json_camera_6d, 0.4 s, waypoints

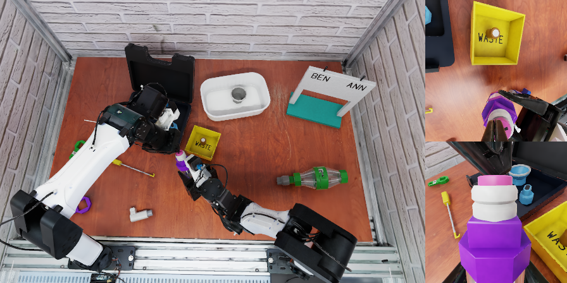R -80 89 837, -65 -49 59, 74 -57 35, 46. L -110 21 783, 40 31 86, 90 4 -44, 0. Camera 911, 1 -34 -94
{"right": {"position": [-0.080, 0.089, 0.837], "rotation": [-0.165, -0.661, -0.732, 0.743, -0.572, 0.349], "gripper": 0.046}, "left": {"position": [-0.110, 0.021, 0.783], "rotation": [0.171, -0.951, 0.257, 0.899, 0.044, -0.437], "gripper": 0.000}}

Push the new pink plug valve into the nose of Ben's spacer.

{"right": {"position": [-0.086, 0.079, 0.821], "rotation": [-0.109, -0.633, -0.766, 0.734, -0.571, 0.367], "gripper": 0.001}, "left": {"position": [-0.108, 0.034, 0.781], "rotation": [0.177, -0.944, 0.278, 0.903, 0.043, -0.428], "gripper": 0.000}}
